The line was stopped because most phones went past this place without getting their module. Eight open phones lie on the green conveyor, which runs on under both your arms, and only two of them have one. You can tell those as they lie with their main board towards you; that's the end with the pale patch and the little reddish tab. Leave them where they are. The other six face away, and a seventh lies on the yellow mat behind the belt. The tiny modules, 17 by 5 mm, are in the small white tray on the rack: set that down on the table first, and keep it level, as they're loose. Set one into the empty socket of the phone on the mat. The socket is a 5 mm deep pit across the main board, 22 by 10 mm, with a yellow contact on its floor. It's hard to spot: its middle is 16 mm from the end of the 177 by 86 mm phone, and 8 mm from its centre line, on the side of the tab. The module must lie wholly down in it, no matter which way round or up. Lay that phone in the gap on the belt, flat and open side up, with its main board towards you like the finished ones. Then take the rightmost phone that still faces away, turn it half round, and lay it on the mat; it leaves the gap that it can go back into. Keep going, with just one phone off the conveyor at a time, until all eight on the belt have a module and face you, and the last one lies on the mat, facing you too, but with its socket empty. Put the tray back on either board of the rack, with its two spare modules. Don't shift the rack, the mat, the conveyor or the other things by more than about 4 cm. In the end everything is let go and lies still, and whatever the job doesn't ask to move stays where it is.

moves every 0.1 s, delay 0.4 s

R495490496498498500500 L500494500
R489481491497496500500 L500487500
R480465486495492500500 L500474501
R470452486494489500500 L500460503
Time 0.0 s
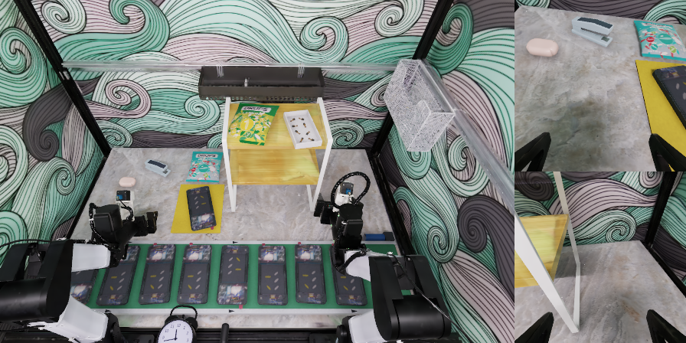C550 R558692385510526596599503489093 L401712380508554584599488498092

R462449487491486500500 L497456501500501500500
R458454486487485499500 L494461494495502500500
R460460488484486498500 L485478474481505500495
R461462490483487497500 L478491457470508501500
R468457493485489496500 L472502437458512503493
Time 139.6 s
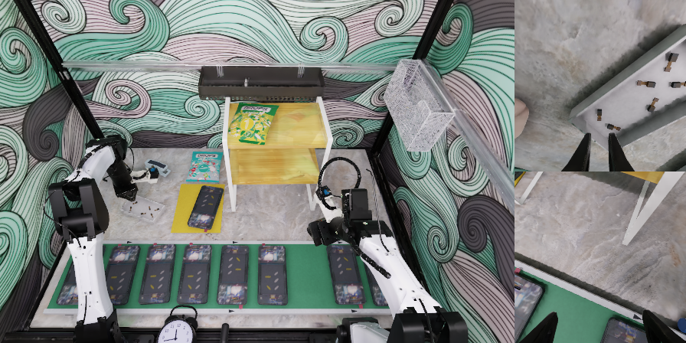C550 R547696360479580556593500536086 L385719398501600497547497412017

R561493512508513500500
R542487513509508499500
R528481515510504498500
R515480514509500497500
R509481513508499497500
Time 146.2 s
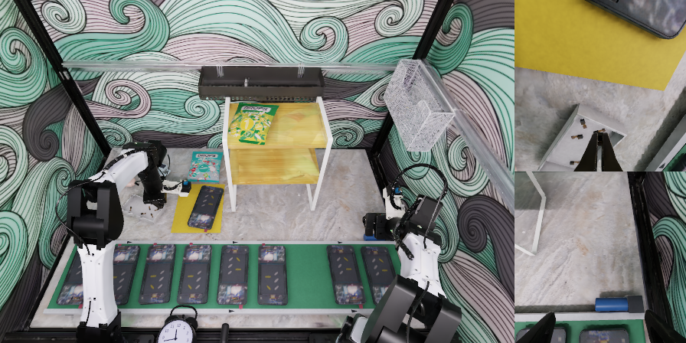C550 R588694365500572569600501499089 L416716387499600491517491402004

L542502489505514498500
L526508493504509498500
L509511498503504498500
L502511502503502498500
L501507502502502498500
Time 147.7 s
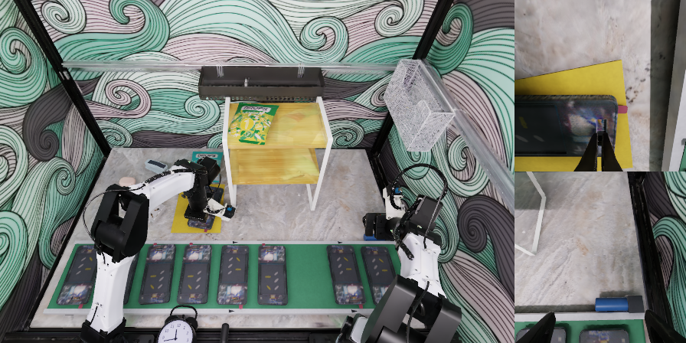C550 R588694365500572569600501499089 L450721377498600496481496402004

L500503500
L499503499
L499502499
L499502499
L499502498
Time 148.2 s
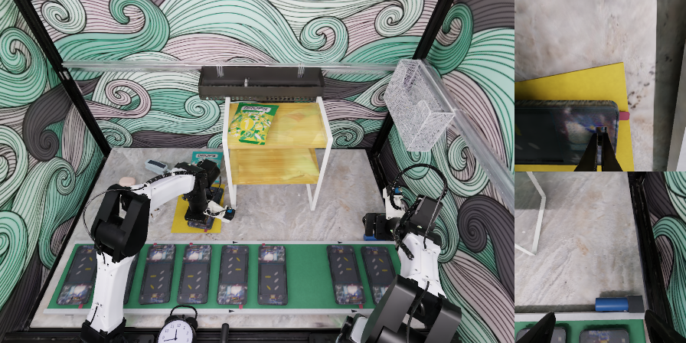C550 R588694365500572569600501499089 L450723377498600497481497402004

L499502498
hold
hold
hold
L500499500500499499514
L500499500500499499513
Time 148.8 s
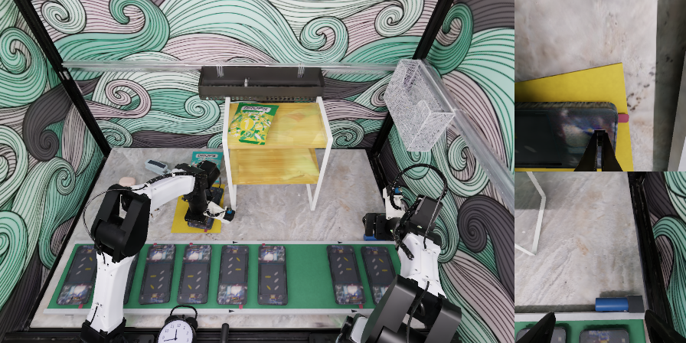C550 R588694365500572569600501499089 L450724377498600497481497402004

L500499500500499500508
L500500503
L500499504
L500499504
L500491504
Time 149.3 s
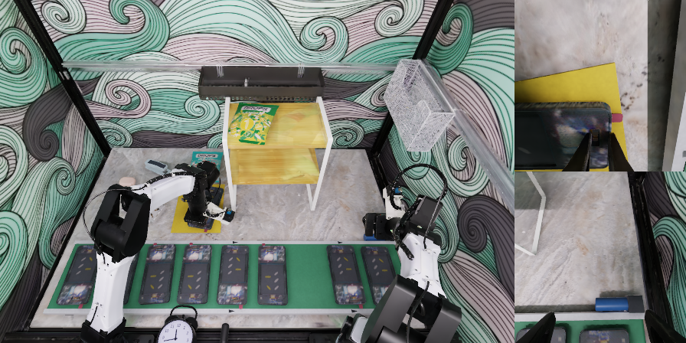C550 R588694365500572569600501499089 L449724375498600495481495402016

L500484504
L500475504502499498507
L500468506502500497507
L497471506501500489540
L496473508500501481538
L497482508501502479540
L500492506501503480520
L507500501501505486510
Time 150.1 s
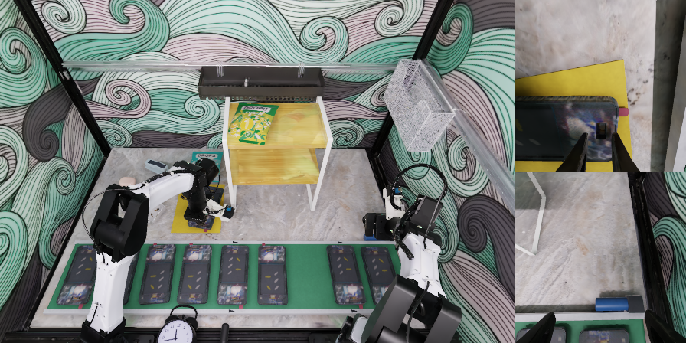C550 R588694365500572569600501499089 L449721378500600496483496402030

L511502500501505490500
L512498500502505493500
L509496499502504496500
L508496497501504497500
L507495497500504498500
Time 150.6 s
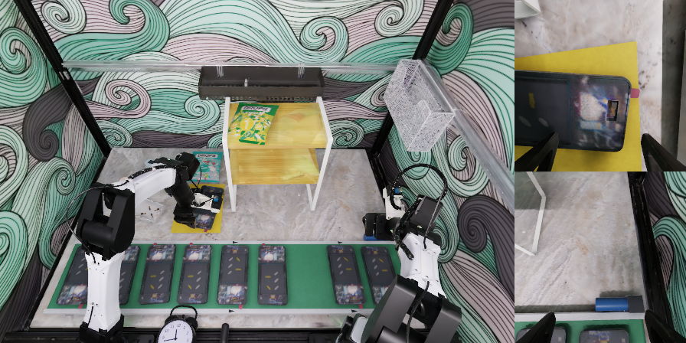C550 R588694365500572569600501499089 L445721381519598496486498401078

L506494496500504498500
L506494496500503498500
L505494497500503498500
L504495498
L503495499
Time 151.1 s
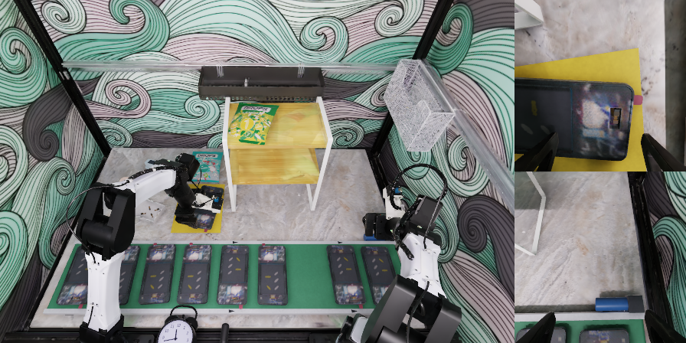C550 R588694365500572569600501499089 L447721381521598497485500401078

L501495500
L500495500
L500495501
L500496501
L500497501
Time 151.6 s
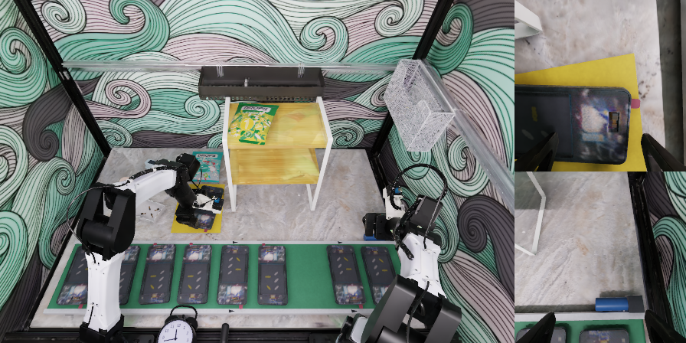C550 R588694365500572569600501499089 L448721381523597496482500402078

L500498502
L500498502
hold
hold
hold
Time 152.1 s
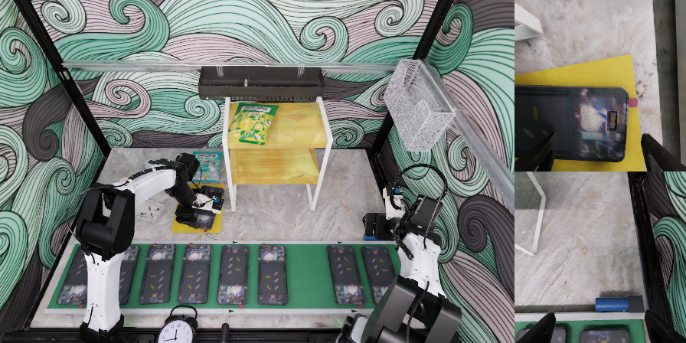C550 R588694365500572569600501499089 L448720380523597496482500402078

hold
L500504500
L501506500
L501509500
L501512499
L501514498
L501517497
L500519496
L500518497
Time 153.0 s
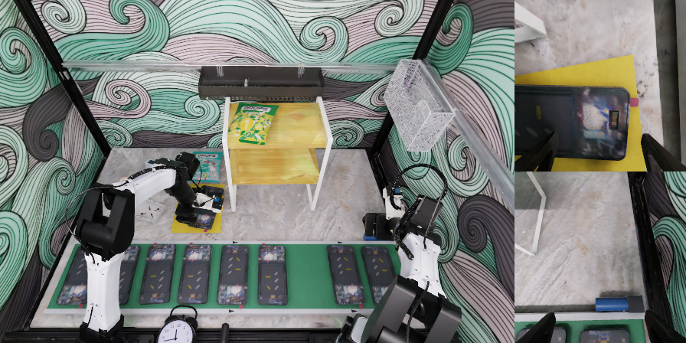C550 R588694365500572569600501499089 L448720381524597497482501402078

L499520496
L499522496
L499522495497500502500
L499523495497500502500
L499525496497500502500
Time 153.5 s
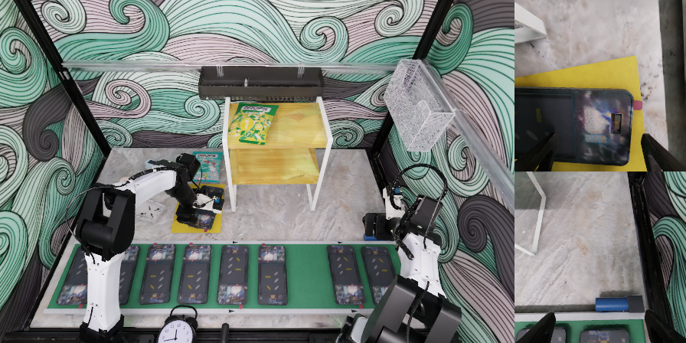C550 R588694365500572569600501499089 L448721381524597498482503402078

L498525495497500502500
L498527494496500502500
L497529493496500502500
L497528494496500502500
L497529493495500502500
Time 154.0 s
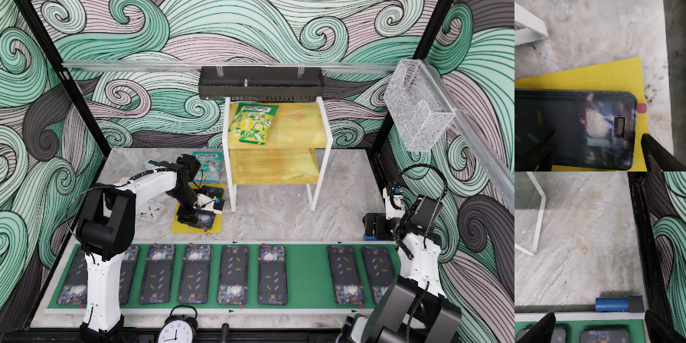C550 R588694365500572569600501499089 L449722382525597499481504402078

L498529494495500502500
L497528494495500502500
L497526493496500502500
L497523493496500502500
L500500500500500500500
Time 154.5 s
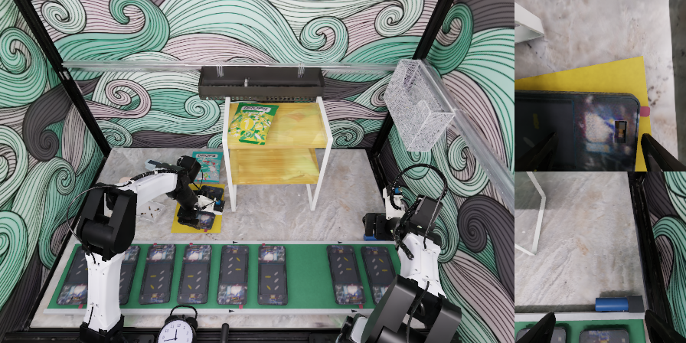C550 R588694365500572569600501499089 L449724382525597500481504402078

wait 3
L500502501500500500496
L500503501
L500503501500500500460
L500503500500500500460
L500505501500500500460
L500506502500500500460
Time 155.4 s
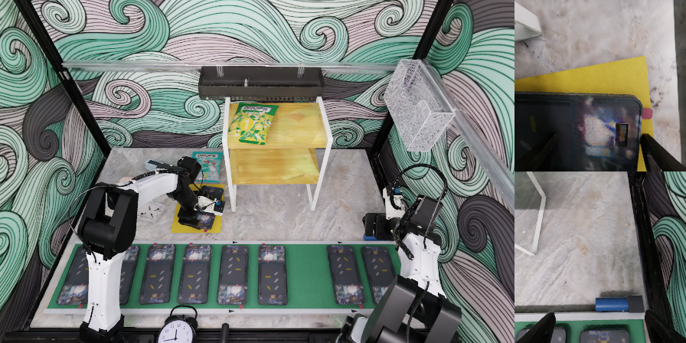C550 R588694365500572569600501499089 L449725382525597499481504402076

L500506502500500500460
L500506502500500500460
L500497501
L501488501
L501474501
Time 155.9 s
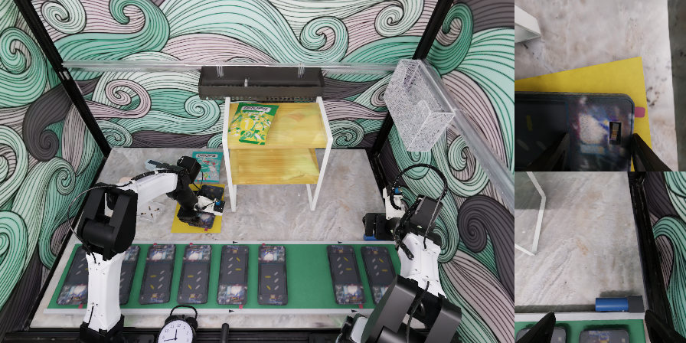C550 R588694365500572569600501499089 L449724382525597499481504402057

L500461500
L498450494
L496443487
L489449466499498501490
L483458449
L478474426498496501490
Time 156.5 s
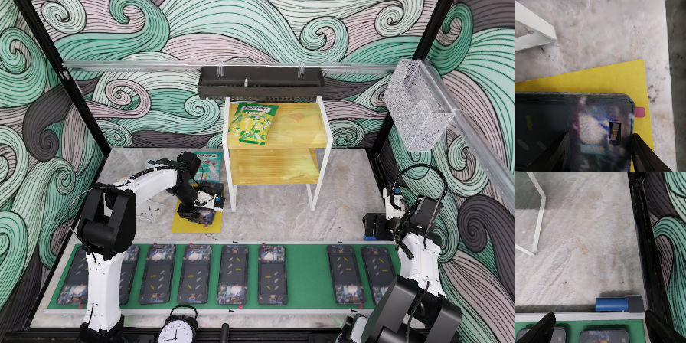C550 R588694365500572569600501499089 L449720383525597499481504402057

L478487416498495501490
L502495420498495501490
L527497431501494500490
L556497452502494500490
L568500465501491500490
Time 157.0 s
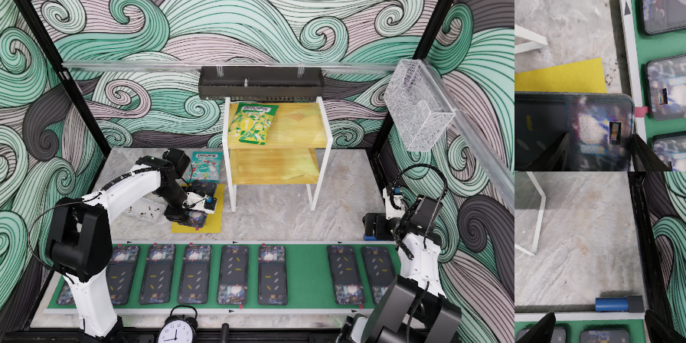C550 R588694365500572569600501499089 L445704367525597500482504402057

L574500477501488500490
L576501484501485501490
L578501488502484501490
L579500488502484501490
L578500487502485501490
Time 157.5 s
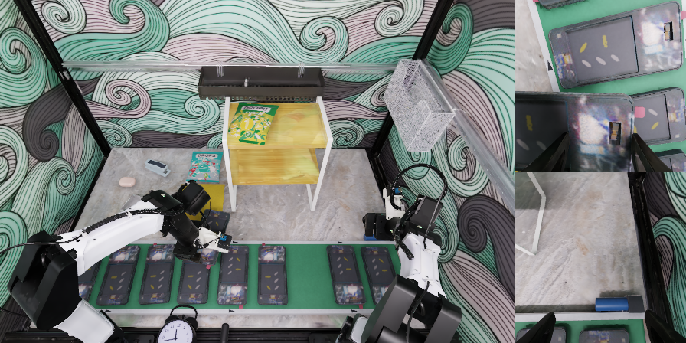C550 R588694365500572569600501499089 L462703339525597497479502402057

L578500487502486501490
L576501485502486501490
L574502483502487502490
L569504483501487503490
L566506484501488504490
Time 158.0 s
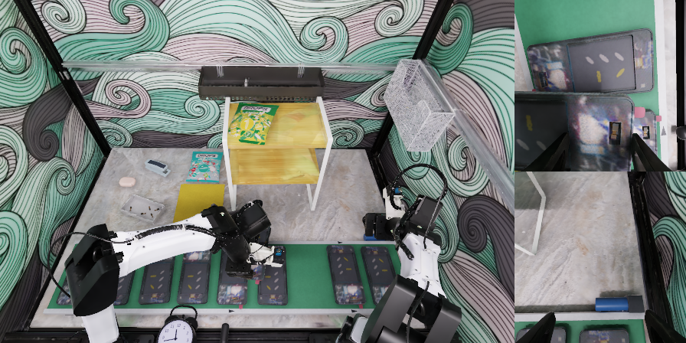C550 R588694365500572569600501499089 L496703329526597499486502401057

L546514490501489505490
L528521494502490506490
L504528499501492508490
L496530506502493506490
L494526509503494504490
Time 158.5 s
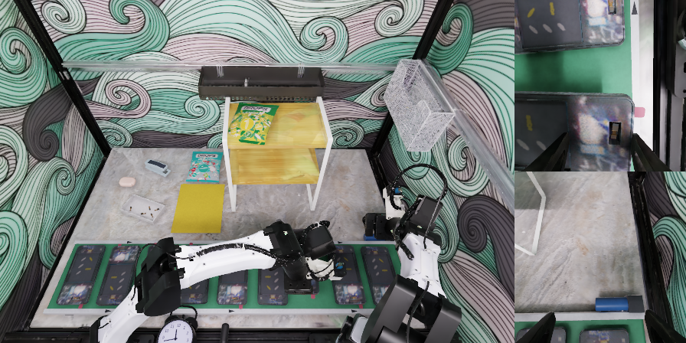C550 R588694365500572569600501499089 L532703320530595500493502400057

L496523510504495503490
L500511510505496500490
L503504511505497499490
L501503509504497500490
L500501509504497500490
